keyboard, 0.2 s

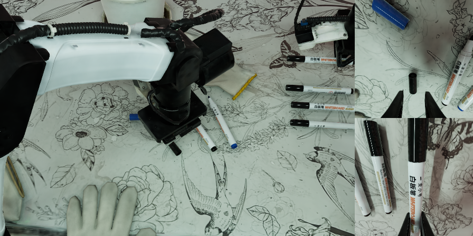R 338 653 524, 0 100 0, 7 0 100, 12. L -9 660 350, 0 100 0, 82 0 58, 28. Camera 703, 0 86 51, 100 0 0

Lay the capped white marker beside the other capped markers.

R> f1 x12
